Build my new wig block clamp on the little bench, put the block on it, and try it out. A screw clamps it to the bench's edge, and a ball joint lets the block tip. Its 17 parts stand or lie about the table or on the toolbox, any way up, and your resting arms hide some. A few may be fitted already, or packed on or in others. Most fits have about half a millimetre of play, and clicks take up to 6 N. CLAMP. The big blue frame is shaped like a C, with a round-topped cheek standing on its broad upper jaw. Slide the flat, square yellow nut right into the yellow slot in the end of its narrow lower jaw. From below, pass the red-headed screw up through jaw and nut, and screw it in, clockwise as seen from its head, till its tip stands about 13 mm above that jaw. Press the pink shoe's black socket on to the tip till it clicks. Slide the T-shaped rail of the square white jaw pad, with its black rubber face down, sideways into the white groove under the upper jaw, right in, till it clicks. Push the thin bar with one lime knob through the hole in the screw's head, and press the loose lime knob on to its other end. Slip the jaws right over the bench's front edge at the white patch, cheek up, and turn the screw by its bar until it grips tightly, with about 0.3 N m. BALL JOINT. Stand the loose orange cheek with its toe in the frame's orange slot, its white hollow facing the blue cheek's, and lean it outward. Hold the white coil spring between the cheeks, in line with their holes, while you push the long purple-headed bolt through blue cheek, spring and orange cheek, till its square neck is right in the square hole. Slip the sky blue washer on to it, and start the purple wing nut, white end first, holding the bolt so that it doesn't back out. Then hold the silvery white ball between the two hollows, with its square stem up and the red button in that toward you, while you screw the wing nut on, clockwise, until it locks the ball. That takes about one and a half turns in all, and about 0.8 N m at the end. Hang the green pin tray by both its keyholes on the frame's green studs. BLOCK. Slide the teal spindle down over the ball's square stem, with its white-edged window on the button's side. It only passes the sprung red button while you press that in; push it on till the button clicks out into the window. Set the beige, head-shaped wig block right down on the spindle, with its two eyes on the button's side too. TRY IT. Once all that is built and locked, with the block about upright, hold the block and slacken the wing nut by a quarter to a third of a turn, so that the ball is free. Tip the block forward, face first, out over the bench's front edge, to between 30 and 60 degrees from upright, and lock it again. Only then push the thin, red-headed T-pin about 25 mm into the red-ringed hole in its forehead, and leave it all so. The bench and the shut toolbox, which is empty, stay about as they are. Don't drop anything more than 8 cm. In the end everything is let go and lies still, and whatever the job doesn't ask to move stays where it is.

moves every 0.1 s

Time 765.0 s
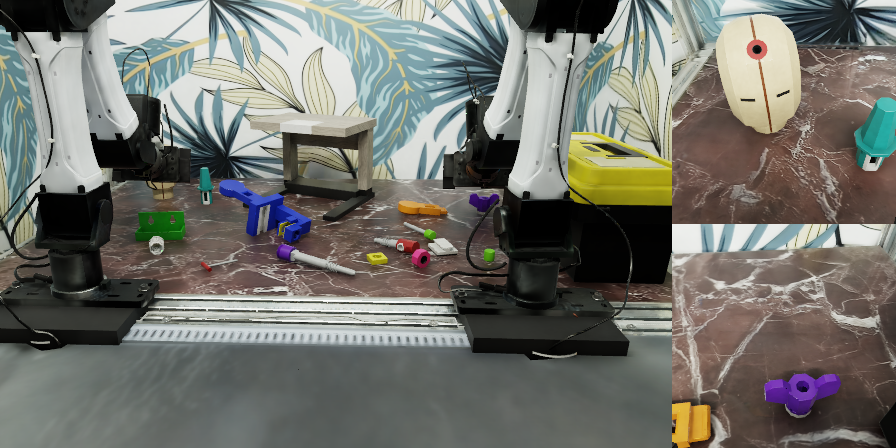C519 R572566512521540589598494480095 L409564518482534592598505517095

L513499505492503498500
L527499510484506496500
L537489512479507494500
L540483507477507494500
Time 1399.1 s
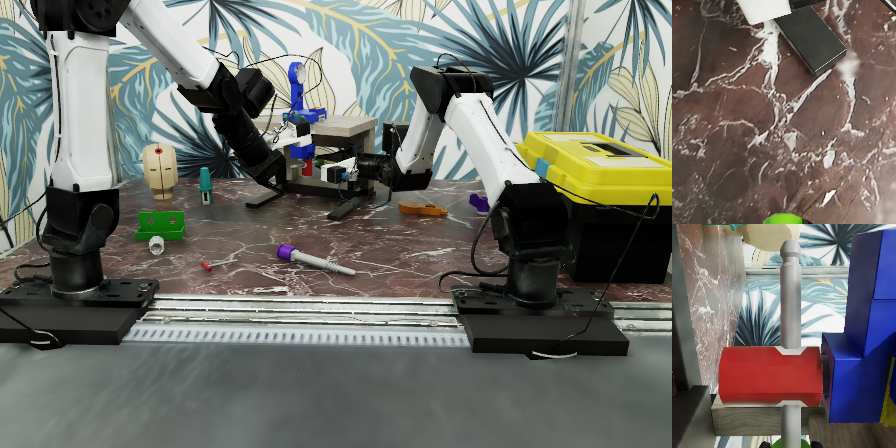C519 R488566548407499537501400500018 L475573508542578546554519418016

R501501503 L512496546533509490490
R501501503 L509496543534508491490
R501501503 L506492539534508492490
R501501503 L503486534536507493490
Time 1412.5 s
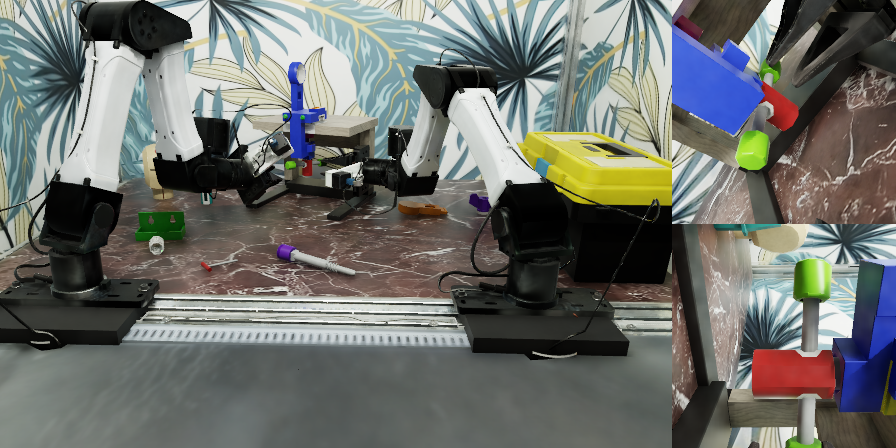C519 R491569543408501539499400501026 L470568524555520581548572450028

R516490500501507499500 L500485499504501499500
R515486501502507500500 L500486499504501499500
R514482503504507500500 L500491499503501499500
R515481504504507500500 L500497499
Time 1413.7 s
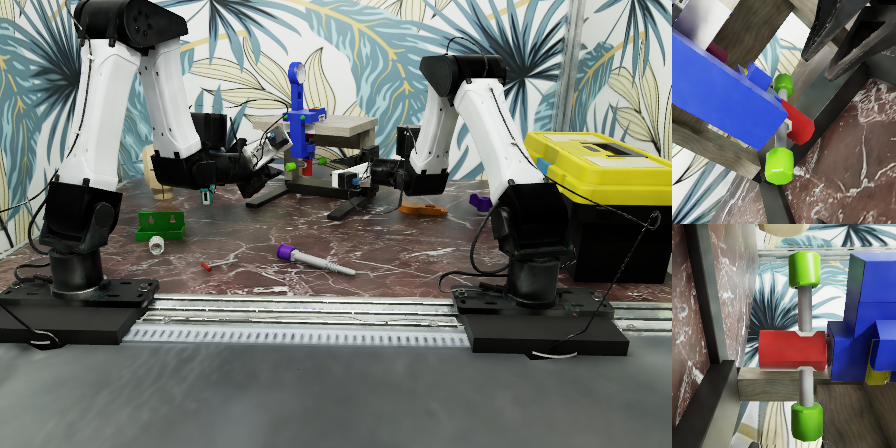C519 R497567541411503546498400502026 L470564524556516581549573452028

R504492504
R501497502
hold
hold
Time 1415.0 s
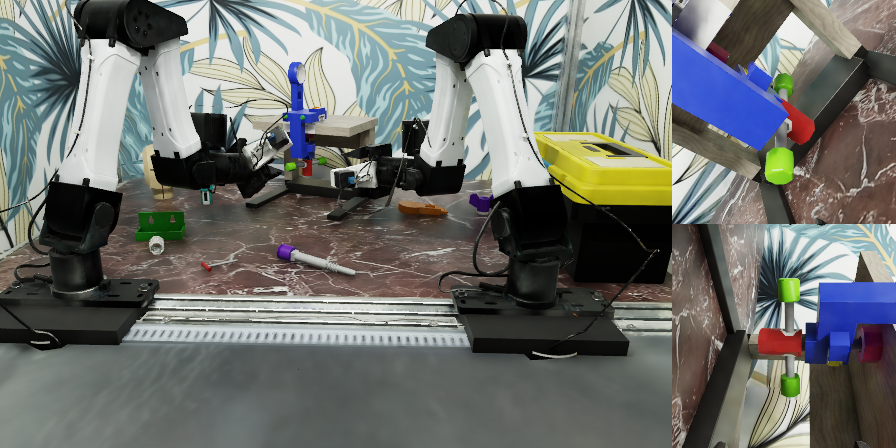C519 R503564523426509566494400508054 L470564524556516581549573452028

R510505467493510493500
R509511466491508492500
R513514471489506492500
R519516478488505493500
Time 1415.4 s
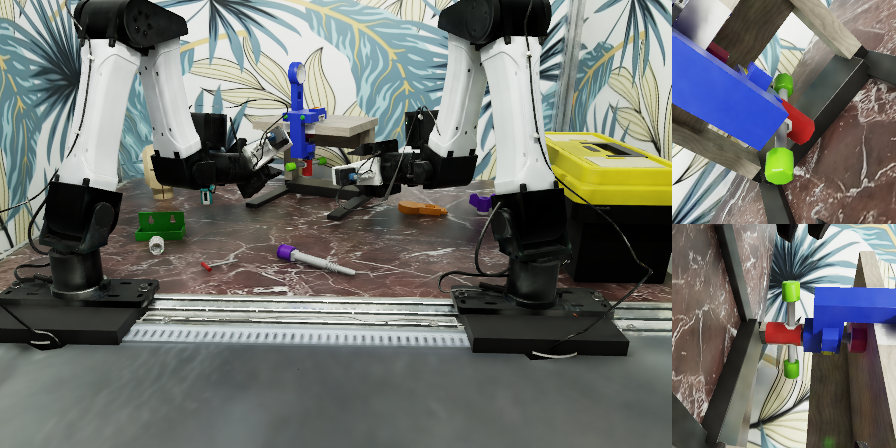C519 R507561512433517572489401513054 L470564524556516581549573452028

R523519497484506492500
R521521512481507492500
R523522525477509491500
R522522528474509491500
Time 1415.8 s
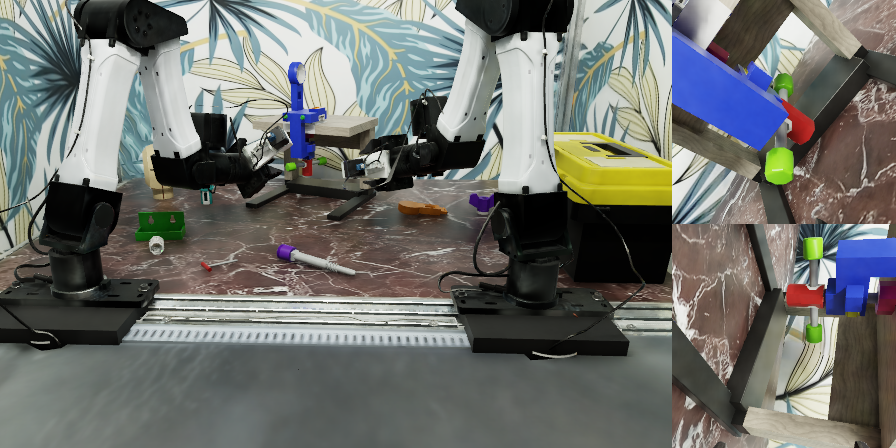C519 R514562517440530574486405527054 L470564524556516581549573452028

R524523522471509491500
R527523515469509491500
R529521505468509491500
R531518499467510491500
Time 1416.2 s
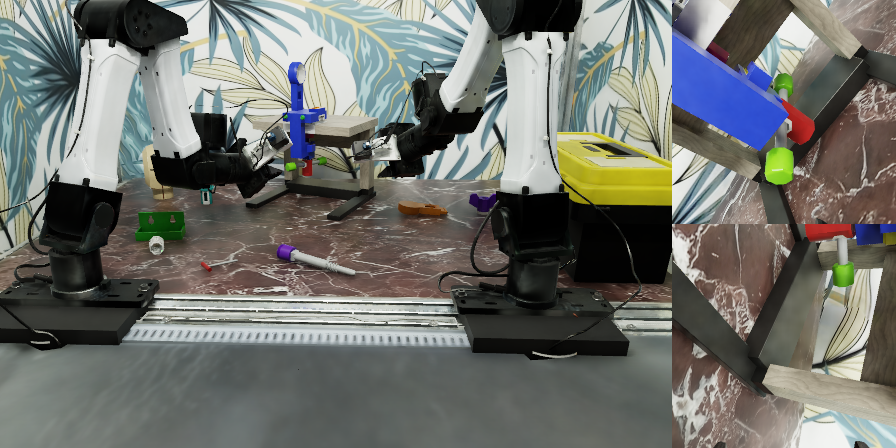C519 R520563525450548572483413546054 L470564524556516581549573452028

R532512490467510491500
R533508485466510492500
R529514481466510493500
R525521479465510494500
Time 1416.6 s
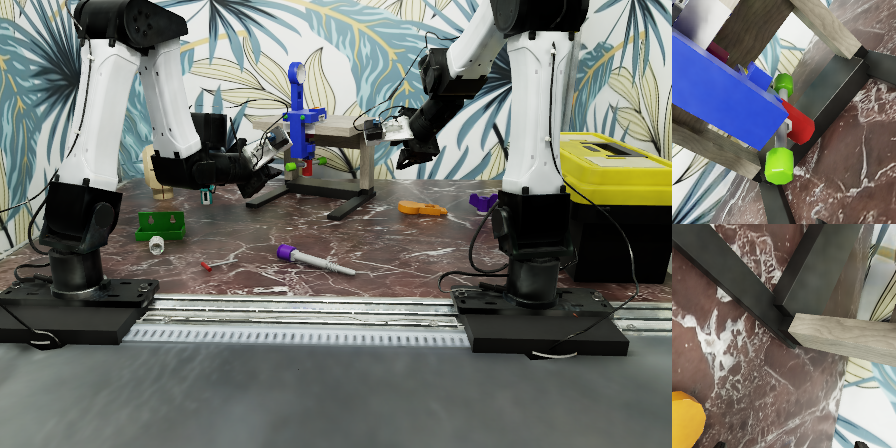C519 R530560527462567563483427567054 L470564524556516581549573452028

R519532478465510494500
R516541478464510494500
R515548477463510494500
R516546475463511494500
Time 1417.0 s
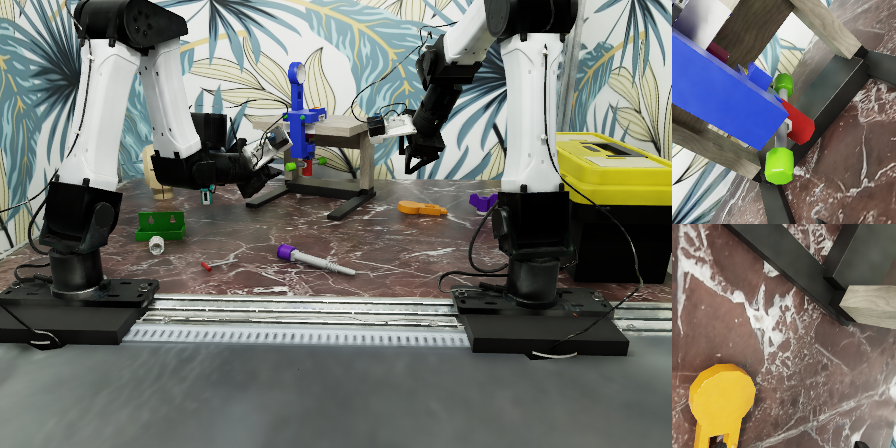C519 R535564525472585545487450586054 L470564524556516581549573452028

R517539473464511493500
R517533472465511493500
R517531469465511492500
R518530465464511492500
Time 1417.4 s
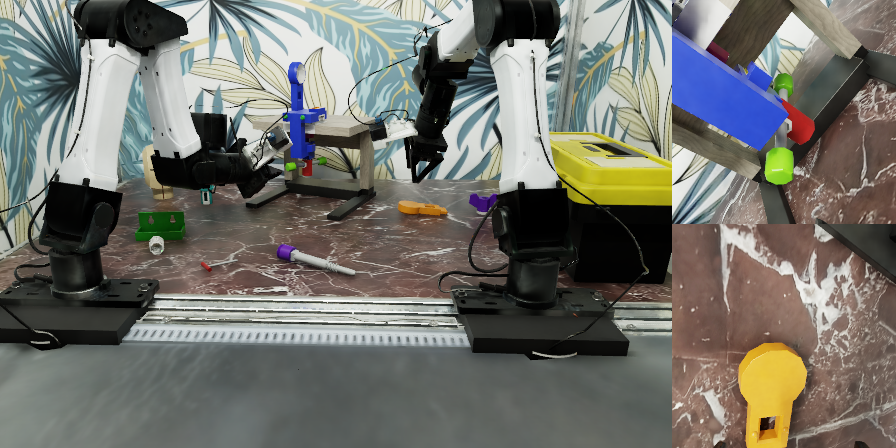C519 R540569522482595526493473596054 L470564524556516581549573452028

R519527466465509492500
R519523468465508492500
R519519487474506495500
R519517502482504497500
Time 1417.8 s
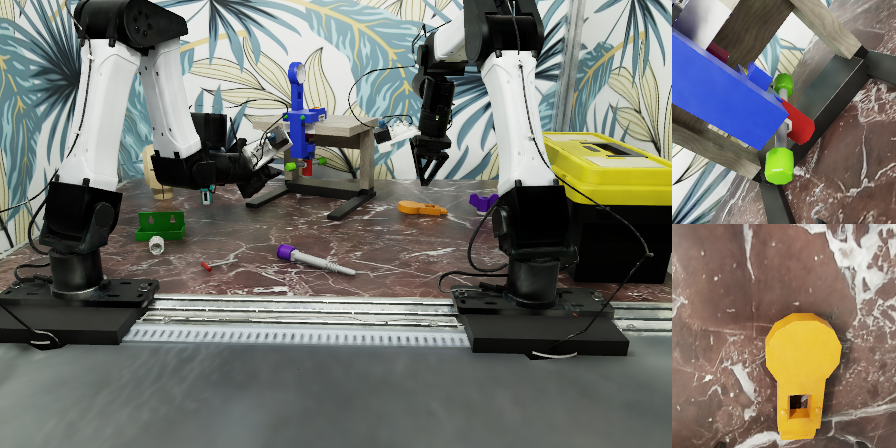C519 R544571522489599510499490600054 L470564524556516581549573452028

R518516513488502499500
R514515509490500499500
R507516497490499500500 L502494498495499494500
R502517486489498500500 L504487495491498487500
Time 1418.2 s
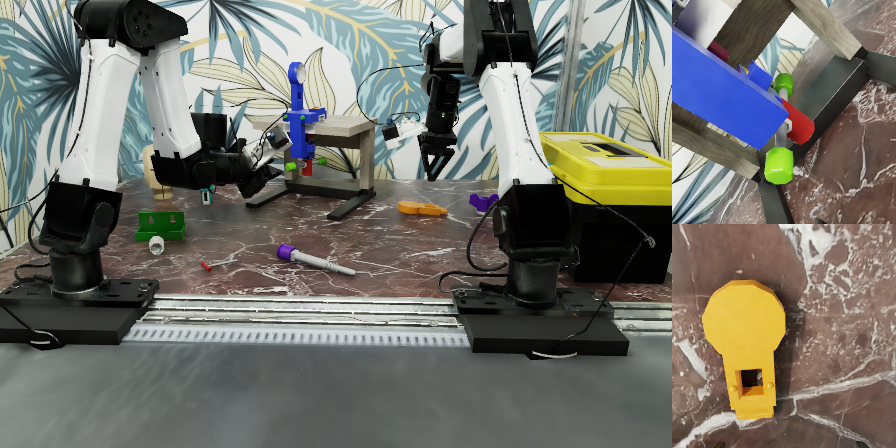C519 R549571530490599510503490600054 L470564524556516581551571450028

R499518483489498500500 L505478493487497481500
R499517484489498500500 L505470492487497478500
R499517485490498500500 L506468491486497476500
R499517485490498500500 L506472490484498476500
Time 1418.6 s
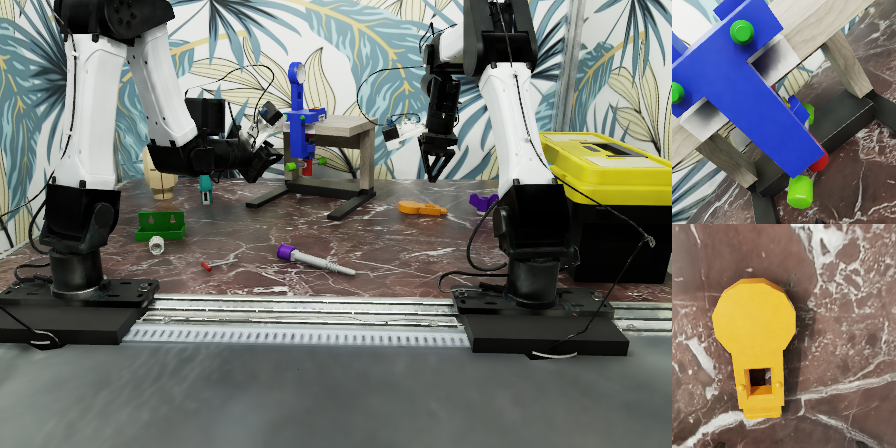C519 R549572529491599507502493600054 L471554522557513581565553446028

R498516487491498501500 L504477489483498476500
R498512490493499501500 L504478489482498477500
R498505494496499501500 L504479488483498478500
R498499498 L504481489485498480500
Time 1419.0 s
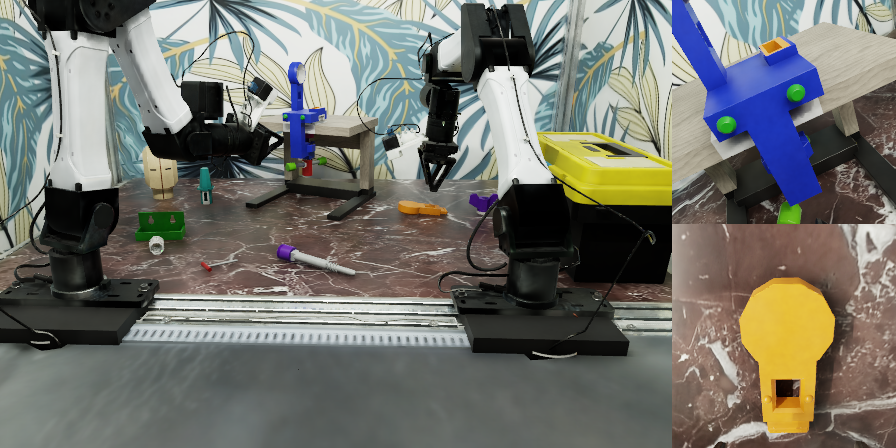C519 R550576526491600500501500600054 L471547520558511581575532442028

R498497501 L503485490487499483500
R498497502 L502492493490499489500
R498498502 L501494494492499491500
L502493494493499492500
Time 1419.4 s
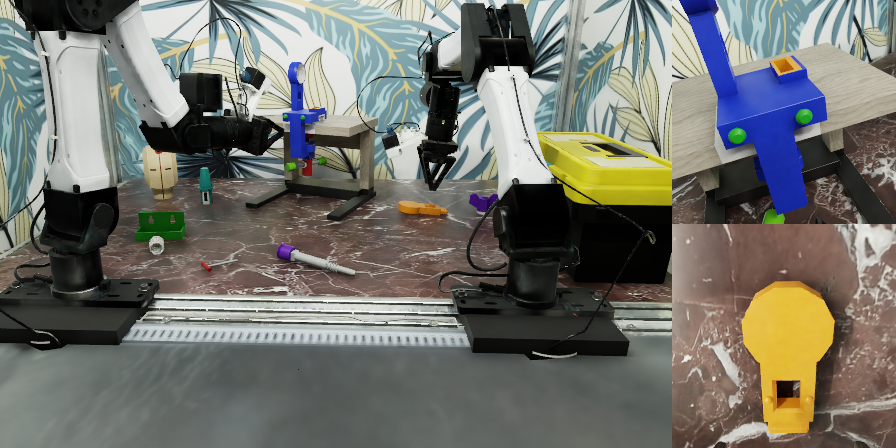C519 R549576526491600500501500600054 L471544519558511581579515441028

L502490493494500492500
L502488493495500491500
L502487493495500491500
L502488493495500492500
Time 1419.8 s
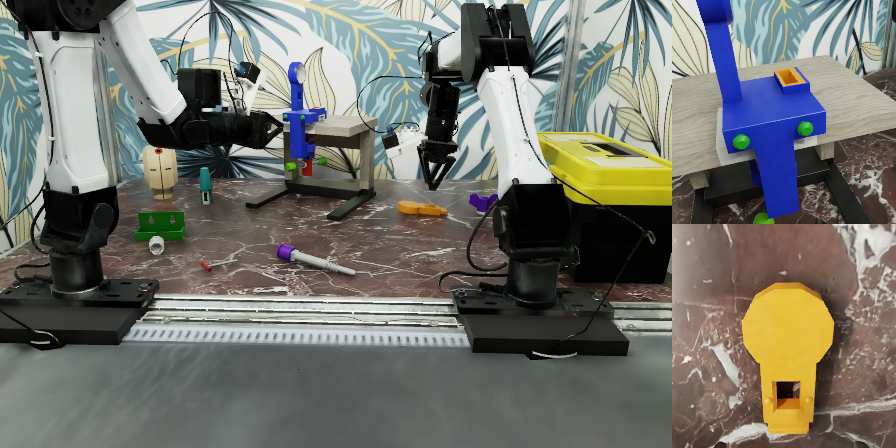C519 R549576526490600500501500600054 L471541518558510581581505441028

L503491493496500495500
L503494495498500497500
L502497496
L501498497
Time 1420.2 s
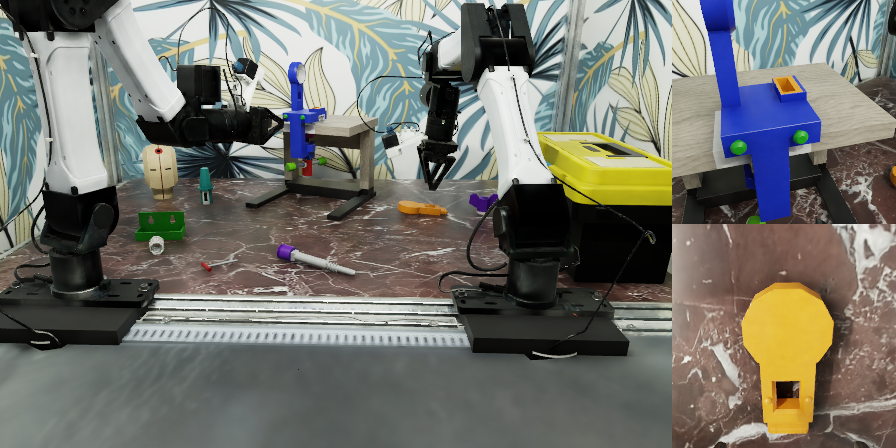C519 R549576526490600500501500600054 L472540517559509580581500441028

L501498497
L502497497
L501497497
L501497498
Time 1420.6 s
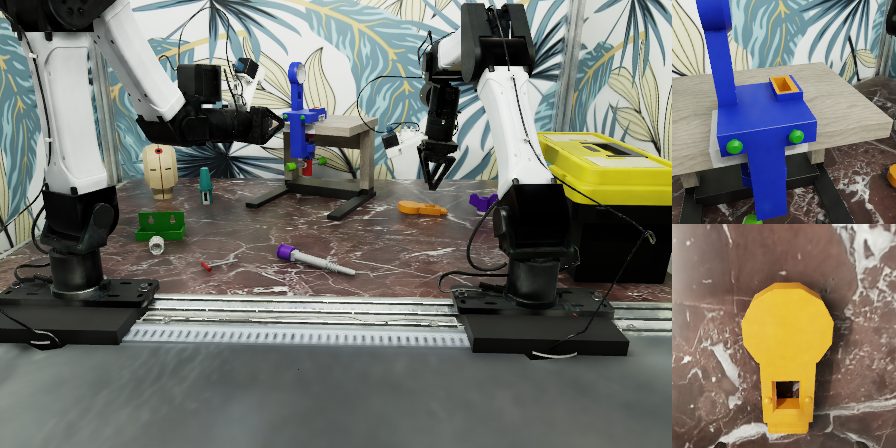C519 R549576526490600500501500600054 L472539516559509580581500441028

hold
hold
hold
hold
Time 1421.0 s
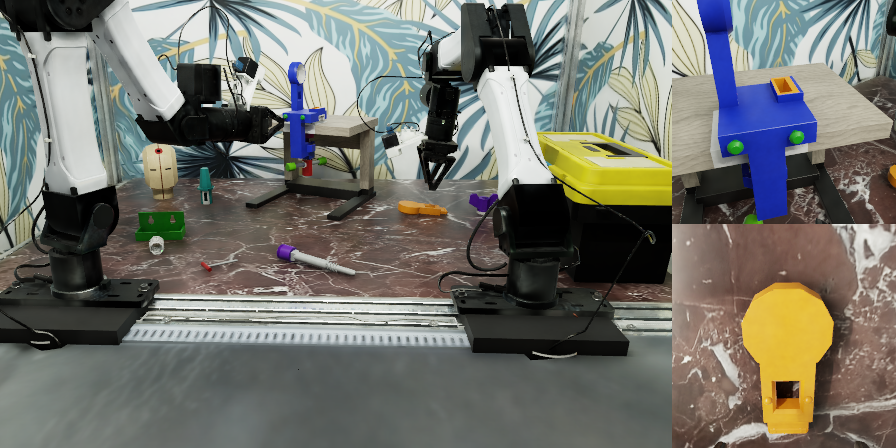C519 R549576526490600500501500600054 L472539516559510580581500441028

hold
R498511504502500500500
R495520507503500500500
R494527507503499500500
R495529505502499500500
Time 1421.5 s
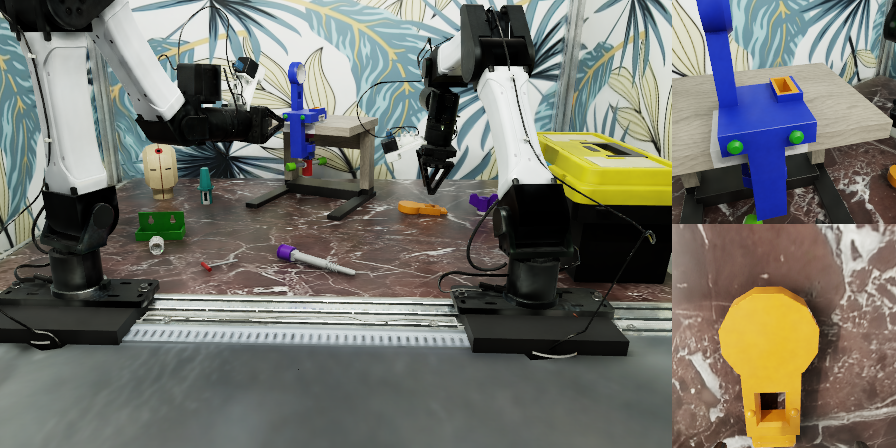C519 R549579528490599503501497600054 L472539516559510580581500441028

R495524504
R495522500
R495519496498500500500
R496518492497500500500
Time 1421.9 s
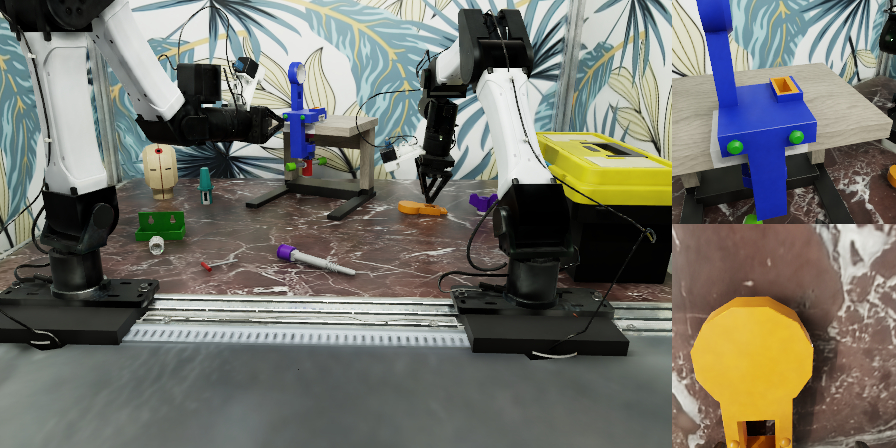C519 R548583529490599505501495600054 L472539516559510580581500441028

R496517492496500500500
R496518490496500500500
R496518490496500500500
R496518490495500500500
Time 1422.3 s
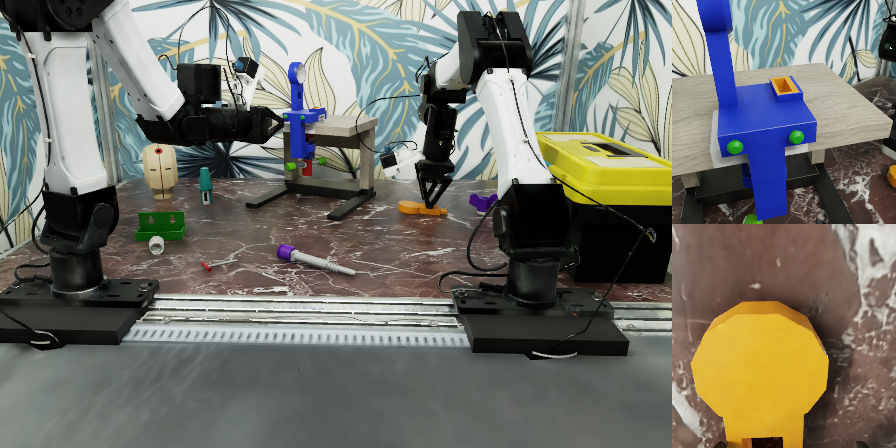C519 R548586528490599504500496600054 L472539516559510580581500441028

R496514492496500500500
R495512493497500500500
R496509493
R496508493
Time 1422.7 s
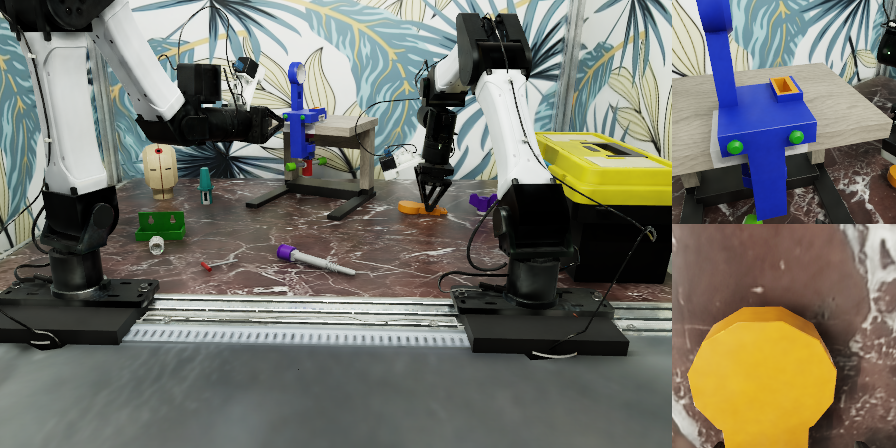C519 R548588528490599503500497600054 L472539516559510580581500441028

R496508493
R496507493
R497506494
R498504496
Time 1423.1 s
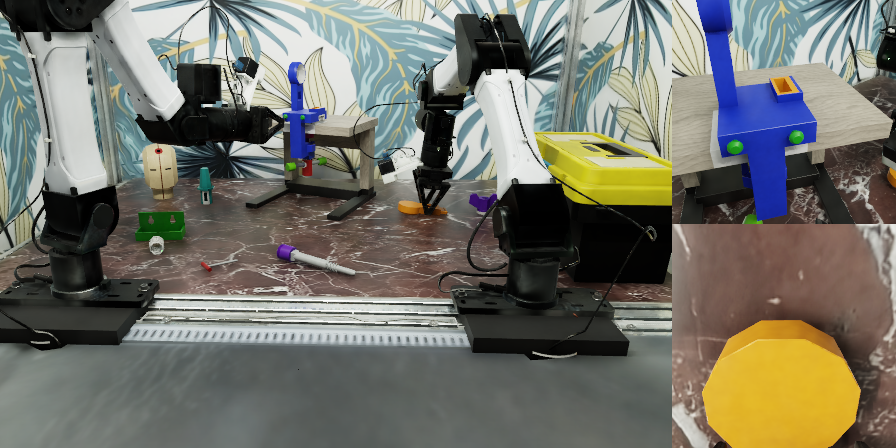C519 R547589526490600501500499600054 L472539516559510580581500441028

R500502498
hold
hold
R500500500500500500460
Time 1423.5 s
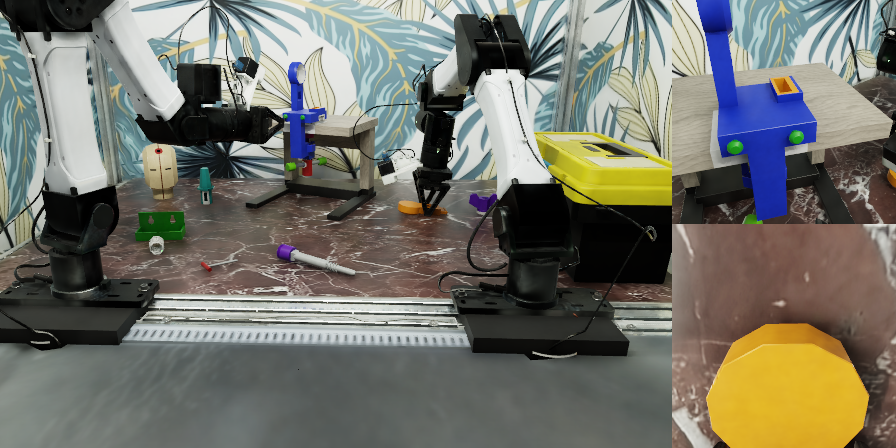C519 R547590526490600501500499600044 L472539516559510580581500441028

R500499500500500500460
R500500500500500500466
R500500500500500500470
R500499500500500500470
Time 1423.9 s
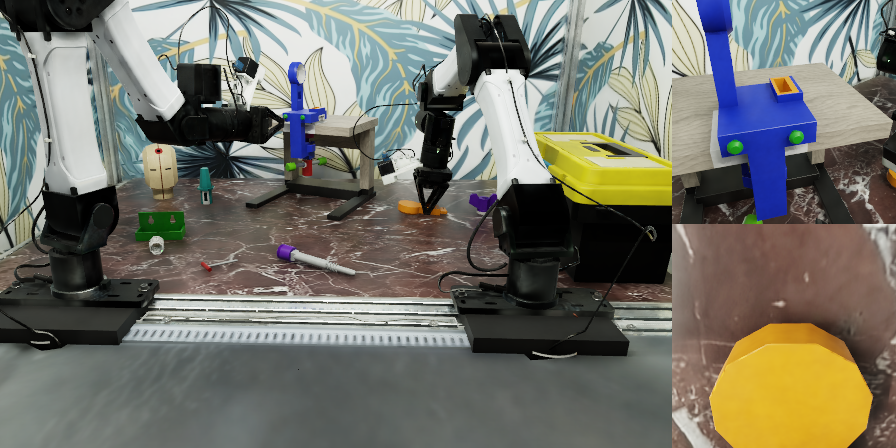C519 R547590526490600501500499600032 L472539516559510580581500441028

R500499500500500500469
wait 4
R502489498
R503478497499500499490
R507461501503503497490
R510446508509505496490
R513434514517509495490
